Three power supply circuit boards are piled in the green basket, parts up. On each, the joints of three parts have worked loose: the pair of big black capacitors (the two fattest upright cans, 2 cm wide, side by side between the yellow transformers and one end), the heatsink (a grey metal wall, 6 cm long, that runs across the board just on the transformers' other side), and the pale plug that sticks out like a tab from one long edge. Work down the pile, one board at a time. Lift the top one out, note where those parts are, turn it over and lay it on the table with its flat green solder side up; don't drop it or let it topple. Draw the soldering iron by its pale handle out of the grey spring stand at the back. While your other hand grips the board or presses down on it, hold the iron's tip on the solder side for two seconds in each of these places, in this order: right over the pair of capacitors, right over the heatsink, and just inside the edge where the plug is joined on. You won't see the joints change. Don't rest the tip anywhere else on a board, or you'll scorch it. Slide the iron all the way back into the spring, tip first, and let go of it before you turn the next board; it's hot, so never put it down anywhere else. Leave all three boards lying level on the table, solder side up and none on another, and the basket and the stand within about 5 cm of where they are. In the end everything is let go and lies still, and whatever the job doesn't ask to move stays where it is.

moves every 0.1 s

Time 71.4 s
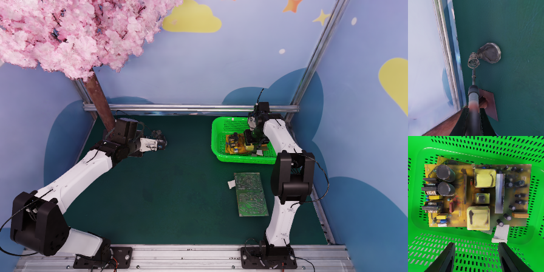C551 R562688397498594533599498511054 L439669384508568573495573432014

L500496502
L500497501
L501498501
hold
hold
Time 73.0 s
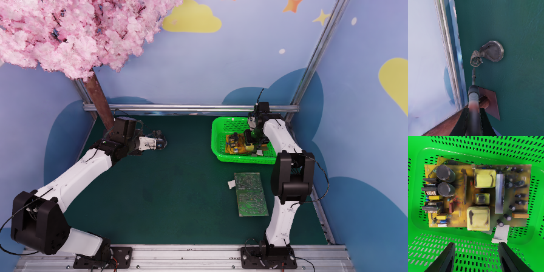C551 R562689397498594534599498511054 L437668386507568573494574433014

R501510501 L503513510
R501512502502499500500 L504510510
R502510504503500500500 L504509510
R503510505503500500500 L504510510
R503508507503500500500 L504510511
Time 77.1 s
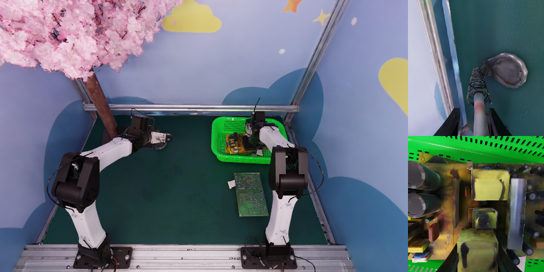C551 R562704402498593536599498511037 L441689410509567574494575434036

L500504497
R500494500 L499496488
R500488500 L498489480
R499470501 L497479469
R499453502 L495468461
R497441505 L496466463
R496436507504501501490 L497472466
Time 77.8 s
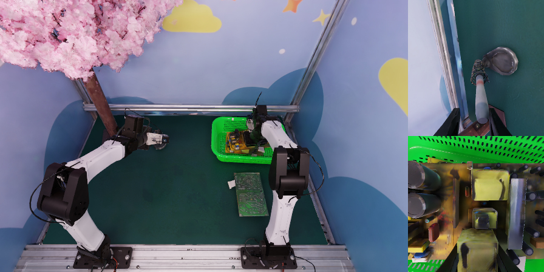C551 R562695402498594534599498511037 L439680401509566575494575434036

R496447502504501501490 L498486472
R492452493502503502490 L497498479494486486500
R488455485502505503490 L497502486492473471500
R481455477503508505490 L498503489491460456500
R477453473506511506490 L498500491492451447500
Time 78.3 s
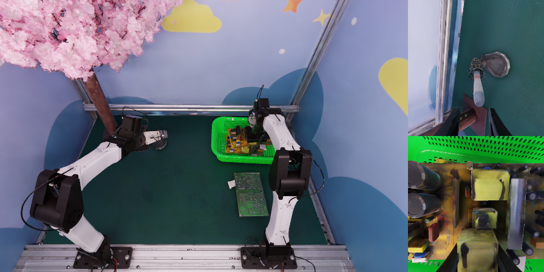C551 R561686397498596529600501506037 L439678397510568573529568433036

R472453467507512507490 L499499492492446441500
R472460463507514508490 L499498493492444439500
R474467463506515508490 L499498493492445440500
R475472464505516509490 L499498493492447442500
R476472470506515508490 L507489484494462454500
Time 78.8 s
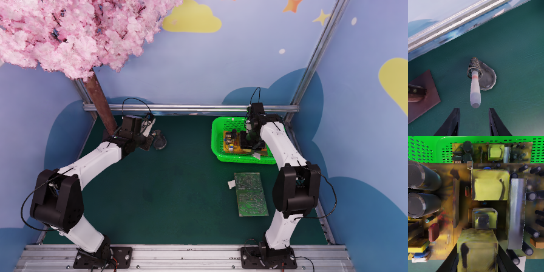C551 R551679381495596529599508491037 L440678396510568573594518471036

R478472473507515508490 L515480475496476466500
R482474478507513506490 L519475470498488476500
R484475480507512506490 L522471466499494480500
R485476481507512506490 L521474465499496483500
R485477479506511505490 L522478463497497484500
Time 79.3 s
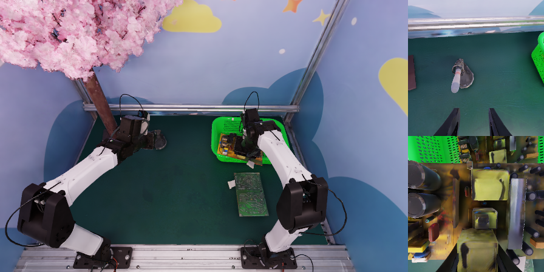C551 R544676371492595529596515478037 L449668387520564575598488484036

R489478485507509504490 L517485469497497488500
R489478484507510504490 L516485469497497487500
R489479482506511504490 L517485467497497487500
R486479479506511504490 L520483463497498486500
R484477476506511505490 L522480462498498484500
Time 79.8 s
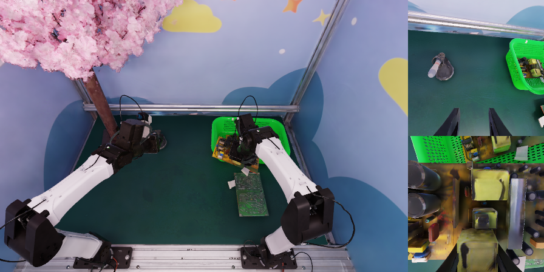C551 R538674362490595530593520469037 L458659377531560574594471484036

R485478475506513505490 L522482462498497484500
R488479477506513505490 L518486465498497485500
R488480476506514505490 L519489466497497485500
R488480474506514505490 L518490466498496484500
R490482478506513505490 L514492471498495487500
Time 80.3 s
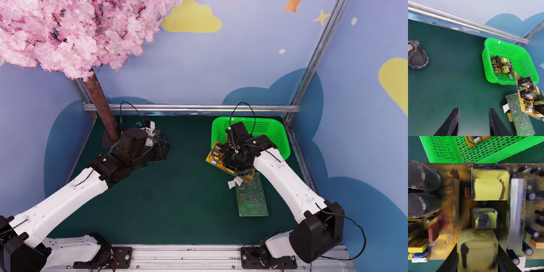C551 R531671351488594530588525459037 L470653363544554572586453483036

R490481476506514505490 L515491471499495486500
R489481475505516506490 L516489472500494484500
R492483480505513504490 L512492477501494486500
R490483477505514505490 L514493476501494485500
R490483474505516505490 L515493476501493483500
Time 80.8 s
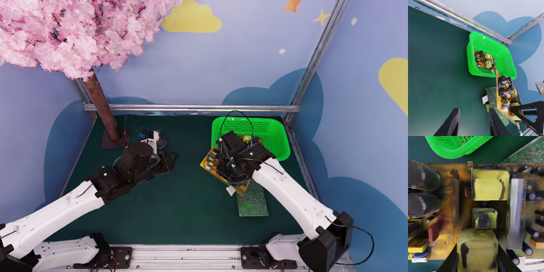C551 R524669341486594531581529449037 L479651351552548571577439485036

R494484480506514504490 L510495482502493487500
R493483478505515506490 L512496480502494485500
R492483476505517506490 L513497480502493483500
R493484477505517505490 L517502475502493482500
R493484478505515505490 L520503472502494480500
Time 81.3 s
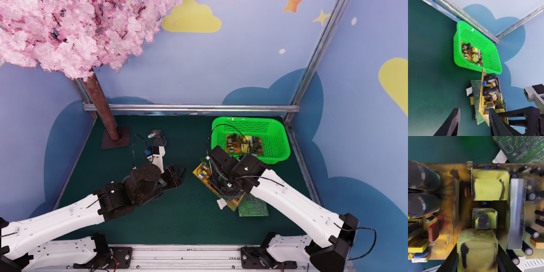C551 R517667328484594530573532440037 L488654339559540570567427485036

R502485492506513504490 L519503474502492479500
R506485501508511502490 L516501478502492479500
R508485506509508502490 L509496488502492483500
R507485506509505501490 L507497493502491485500
R506485506508504501490 L506499493502492487500
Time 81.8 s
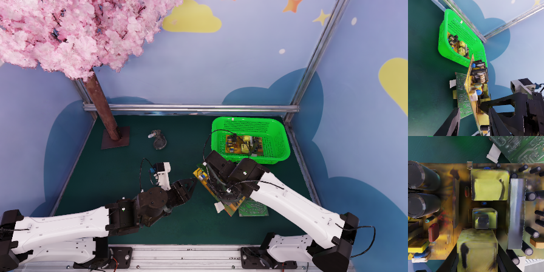C551 R517666326485594532567533434037 L496656329564528572552416486036

R505486505508503501490 L505503491501493489500
R505487505507502501490 L504503491501495490500
R503490504505501501490 L501501495501494491500
R501493504503501500490 L500501497501495493500
R499496503 L500502497501495495500
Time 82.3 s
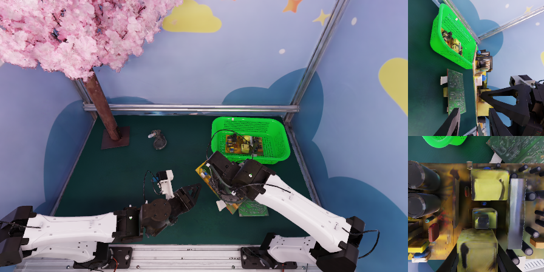C551 R518663327485591538565538434037 L500657325565521573543411487036

R498498502 L499503497501496495500
R498501501 L499505496501496496500
R499503500 L499506495500496496500
R499503500 L498505497500497497500
R499502500 L496504500500497498500
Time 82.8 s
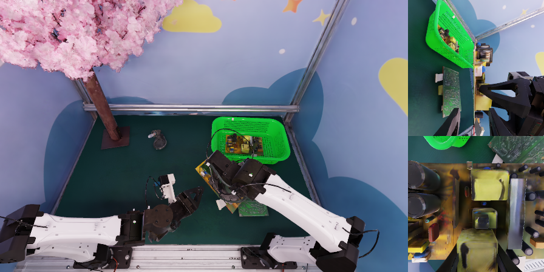C551 R518663328486591539565538434037 L502657323565518574539409487036

R499502499 L494503502501497500500
L494504502501497500500
L494505502501497501500
L494505502500497501500
L495504501
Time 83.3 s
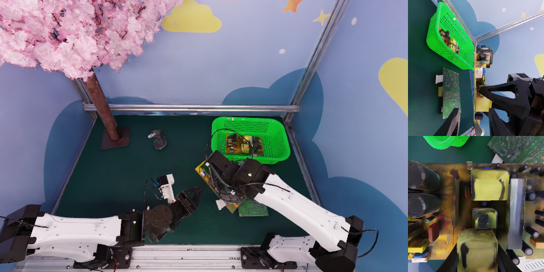C551 R518663328486591538565538434037 L502658324564517575538408488036

L497502500
L498502499
L498501499
hold
hold
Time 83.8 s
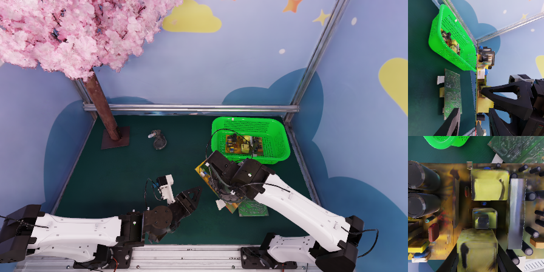C551 R518663328486591538565538434037 L501658324563517576539409488036

hold
hold
hold
hold
hold
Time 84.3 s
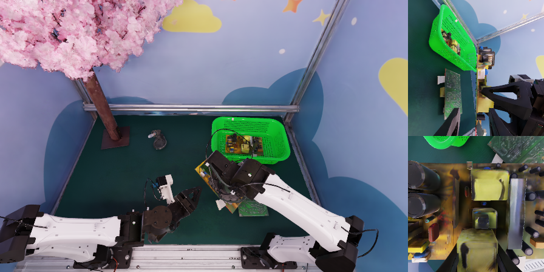C551 R518663328486591538565538434037 L501658324563517576539409488036

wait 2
L506501506
L511502512501500501500
L517503517
L521500520
L521493519502502498500
L519488515503503497500
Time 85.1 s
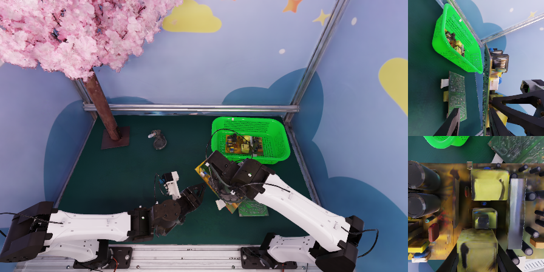C551 R518663328486591538566538434037 L504662329561520576542410490036

L517489512503503497500
L516490510502502497500
L515491510502502497500
L514491510502502498500
L513492510502501498500
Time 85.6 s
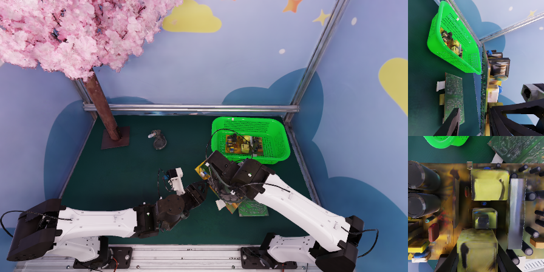C551 R518663328486591538566538434037 L508662332562520576541410489036

L514492510502501498500
L512493508502501498500
L509492507502501498464
L507492506502501498464
L506494505502501499486
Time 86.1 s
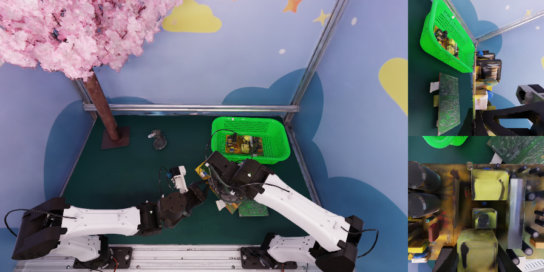C551 R518663327486592538566537434037 L510661333564518575539409488002

R500498501 L503499506
R500498501 L503499506
R500498501 L503499506
R499498500 L502499505
R498498500 L501499505
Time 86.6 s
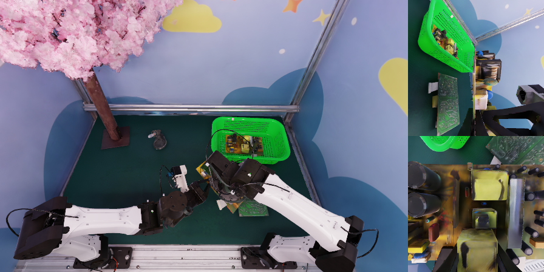C551 R519663328488591539565537434037 L511661334565517574539409487002

R497498499 L500499504
R496498498 L499500503
R496499498 L499499502
R496499498 L499500502
R496499498 L499500502
R496498498 L499500502
R496499498 L498500502
R496499498 L498500502
R496499498 L499500502
R496499498 L499500501
R496498498 L498500501
R496499498500498502518 L498500502
R496499498500498502518 L498500502
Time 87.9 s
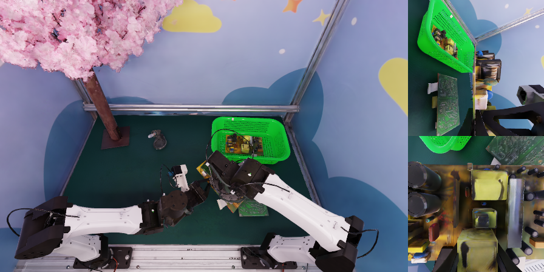C551 R518663328486591539565538435046 L511662335564519575541410487002

R496499498500498502517 L499500501
R505502502 L501490496501500496499
R509506503500503495500 L504479493502502492499
R509506503500503495500 L504478494502502491499
R510499499500503495500 L504479495502502491499
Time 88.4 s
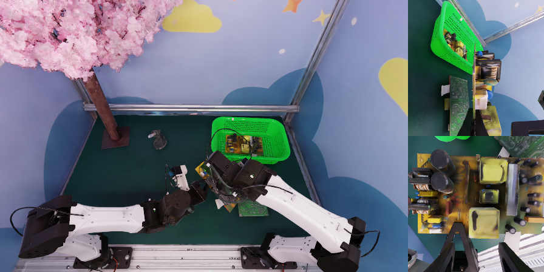C551 R516661327481590538566541437054 L510665336561523576546412489002

R511491495500503495500 L503480496502501492499
R513481492501499496500 L502485497501501494499
R514475491503496496500 L501492499500501496499
R517483494505490494500 L501498500507502508499
R519491497508484492500 L501501500514504518499
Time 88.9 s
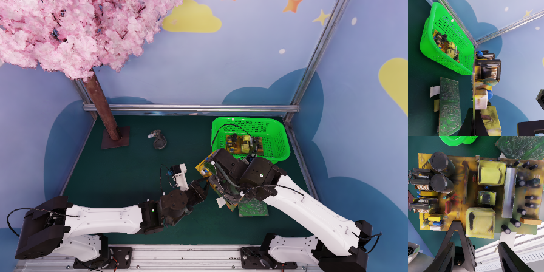C551 R518654325480589540570542442054 L511660335563517576543411484002

R520496501510480491490 L501502500527507533499
R519500504511477490490 L501502500536509545499
R516502507512476490490 L501502500544511554499
R511502507512474491495 L501503500549512561499
R508501506511473493493 L500503500552513564499
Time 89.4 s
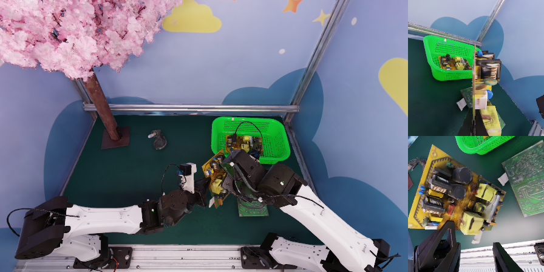C551 R526652326477586546586540468039 L510661335563517576574460447002

R507500506511473493495 L501503500553513566499
R506500505511472494493 L501503500554513567499
R504500504511471494500 L501503500554513567499
R503500504511471494494 L501504500550512562499
R502499504512470494500 L500503500546511557499
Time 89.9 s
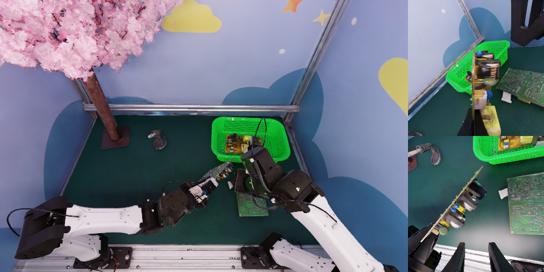C551 R531651328470582549594535500029 L510661336564517575559552439002

R502499504512470494493 L500508500535512542499
R502499504512470495495 L499513500526513528499
R501499504512469495493 L498522498520517519499
R500499504512469495500 L497530498517520516499
R499499503512468495494 L498530497516523514499
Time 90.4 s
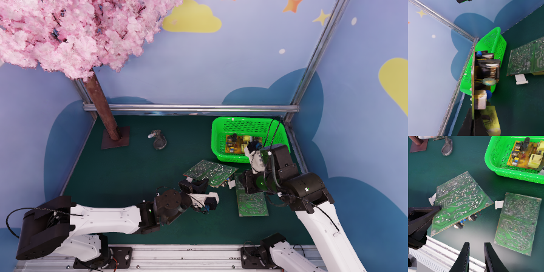C551 R537651331462578549592525531019 L508667336571516569528583452002

R499498502512468496500 L502526494516525511499
R499499501512467496493 L504526491517527510499
R499499499511467496495 L505530489516528511499
R499499498510467496495 L504533488516529511499
R499498498510467496500 L503533487516529511499
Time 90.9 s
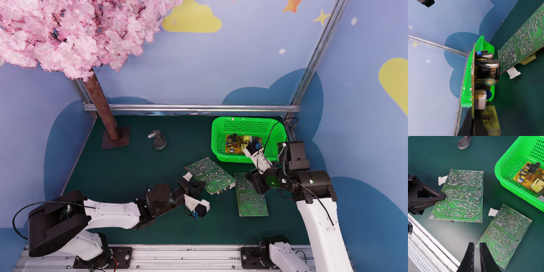C551 R541650333453576546579512561008 L506675337585514551507592463002

R500494498512467497500 L502533486516530510499
R500493497512467497500 L502532485516530510499
R498493496510472499493 L501533484516530510499
R496494495508476500493 L499534483516530511499
R494496494505483502500 L498536482515529510499
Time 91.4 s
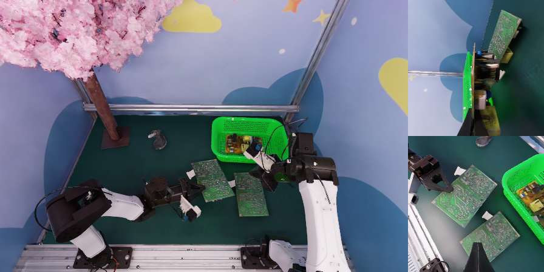C551 R543650335446575538557499582000 L506685337594518528487597480002

R493496494503489503500 L498537483513528510499
R493495494502493504500 L500536485511524508499
R493495496500496505500 L501533487508520506499
R494495497499498505500 L500531488506515504499
R494495497499499505500 L499525489503512503499
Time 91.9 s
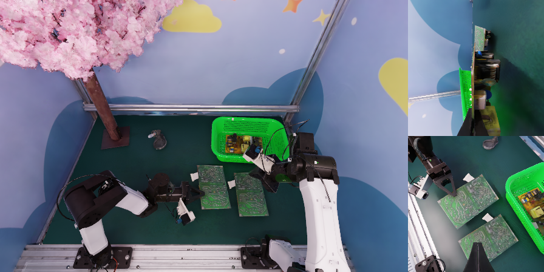C551 R542649334444574536551497586000 L506695335597523511478597495002

R496497498499499504500 L498522491501509502499
R497499499499500503500 L498519493500507502499
L498520494500506502499
L498522494499505502499
L497522494498505502499
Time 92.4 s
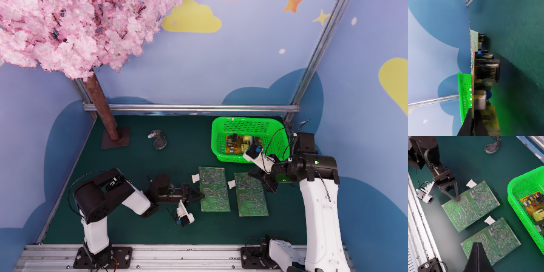C551 R541648333441572536550499586000 L506698334597522508478597499002

L497522494498504502499
L497520494498504502499
L496518494498504502499
L496516494497504503499
L496515494497504503499
